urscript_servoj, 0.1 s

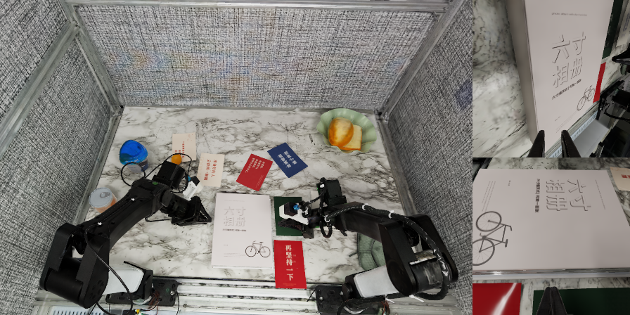R joints 15 85 29 -10 -53 -63, 209 -112 54, 2 83 -56, 100 -1 1, 0. L joints -17 77 42 -43 40 -21, 197 130 96, -3 -66 -75, -1 -75 66, 14. Camera -132 24 933, 56 2 -83, 4 -100 0
servoj([0.2654, 1.4914, 0.5043, -0.1802, -0.9329, -1.0962]) # right
rq_move(255) # right
servoj([-0.2954, 1.3431, 0.7396, -0.7459, 0.6946, -0.3683]) # left
rq_move(216) # left

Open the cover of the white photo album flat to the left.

servoj([0.2664, 1.5302, 0.4635, -0.1294, -0.9710, -1.0974]) # right
servoj([-0.3193, 1.3679, 0.6804, -0.6382, 0.6498, -0.4225]) # left
rq_move(217) # left
